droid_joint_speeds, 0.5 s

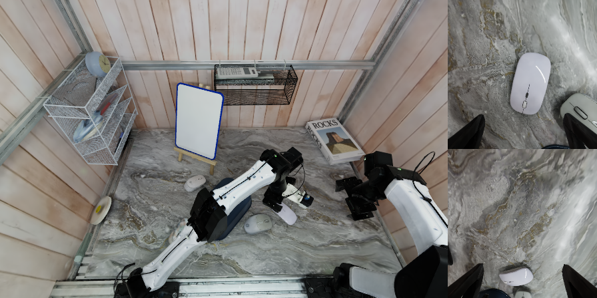R joints -17 76 60 -63 -3 63, 244 -372 133, 19 1 -98, -97 -15 -19, 84. L joints -54 151 153 -79 16 71, 278 -166 89, -11 -33 -94, -80 59 -11, 85. Camera -48 62 800, 63 -1 -77, -2 -100 0

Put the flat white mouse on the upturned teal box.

[0.00, 0.00, 0.00, 0.00, 0.00, 0.00, 0.06, 0.00, 0.12, 0.25, -0.14, 0.01, 0.01, 0.04]
